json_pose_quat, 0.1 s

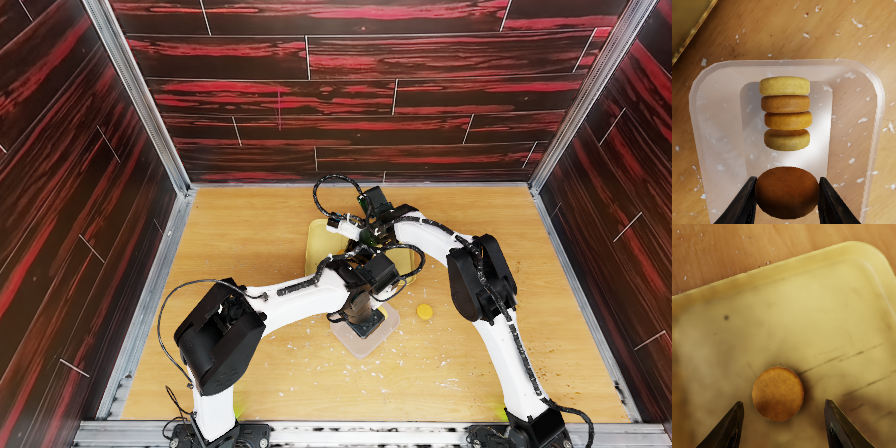R 464 35 38, 19 52 -83, 94 -34 0, 57. L 239 7 72, 14 -16 -98, -75 -67 0, 41. Camera -116 57 885, 62 1 -78, 1 -100 -1
{"right": {"position": [0.464, 0.035, 0.038], "rotation": [0.165, -0.784, -0.549, -0.237], "gripper": 0.057}, "left": {"position": [0.239, 0.007, 0.072], "rotation": [0.046, 0.907, -0.407, 0.097], "gripper": 0.041}}

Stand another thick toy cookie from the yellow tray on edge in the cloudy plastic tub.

{"right": {"position": [0.463, 0.043, 0.022], "rotation": [0.167, -0.789, -0.546, -0.228], "gripper": 0.058}, "left": {"position": [0.243, 0.002, 0.044], "rotation": [0.049, 0.907, -0.406, 0.103], "gripper": 0.034}}
